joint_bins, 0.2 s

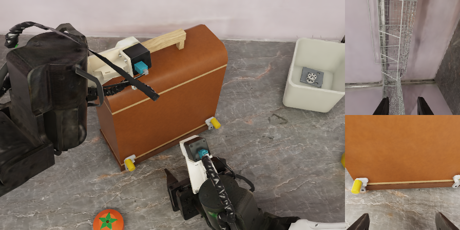R joints 55 84 22 37 28 10, 270 -53 102, 84 39 -39, 44 -90 4, 70. L joints -44 74 59 3 -52 76, 363 137 335, 98 14 -14, -13 -9 -99, 30. Camera -29 0 681, 59 -4 -81, -2 -100 4

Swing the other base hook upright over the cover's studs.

127 114 120 125 127 128 193 128 128 128 128 128 128 84
